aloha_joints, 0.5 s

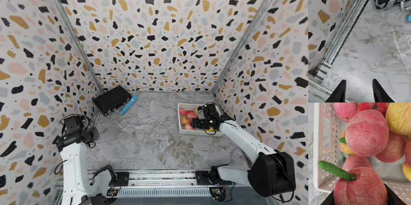R joints 8 78 53 -42 -6 13, 302 -244 115, 38 16 -91, -2 -98 -18, 62. L joints 30 55 53 -59 0 0, 199 421 175, 42 24 -87, 50 -86 1, 40. Camera -57 65 790, 64 -2 -77, -1 -100 2
[0.520, 0.959, 0.929, -1.037, -0.008, -0.004, 0.42, 0.143, 1.355, 0.934, -0.738, -0.113, 0.220, 0.65]

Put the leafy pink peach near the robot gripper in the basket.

[0.520, 0.959, 0.929, -1.037, -0.008, -0.004, 0.42, 0.001, 1.366, 0.827, -0.612, -0.194, 0.058, 0.43]
